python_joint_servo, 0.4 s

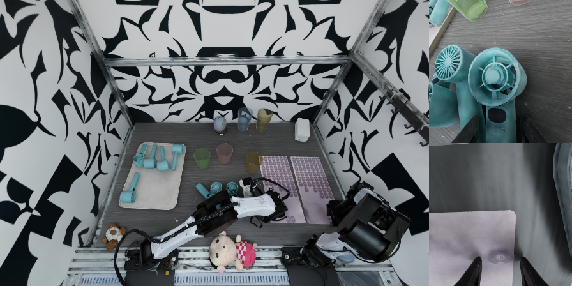R joints -46 82 39 -48 0 46, 138 -449 17, -1 1 -100, -100 4 1, 40. L joints -73 146 117 -87 -46 -94, 232 -39 32, 59 51 -63, 32 -86 -40, 45. Camera -119 66 887, 62 -1 -78, -1 -100 0
right.servo_j([-0.798, 1.425, 0.677, -0.829, -0.004, 0.797])
right.gripper.move(0.040)
left.servo_j([-1.279, 2.544, 2.043, -1.518, -0.794, -1.641])
left.gripper.move(0.045)

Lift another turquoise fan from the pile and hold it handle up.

right.gripper.move(0.041)
left.servo_j([-1.267, 2.562, 2.064, -1.528, -0.787, -1.644])
